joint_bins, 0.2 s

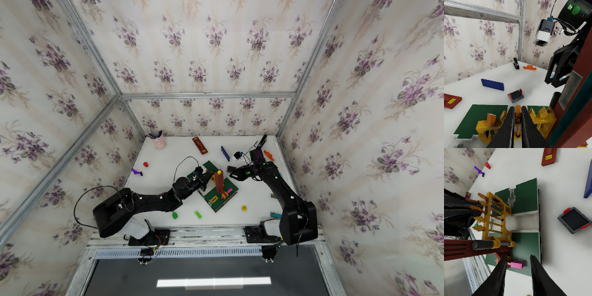R joints 10 77 57 -43 -40 -13, 278 -145 167, 24 70 -68, 61 -65 -46, 30. L joints -49 87 28 54 0 -2, 280 -14 178, 66 -75 -9, -75 -66 2, 8. Camera -128 -71 883, 65 -1 -76, -2 -100 0

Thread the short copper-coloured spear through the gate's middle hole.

128 128 128 128 128 128 92 128 129 128 129 128 128 0
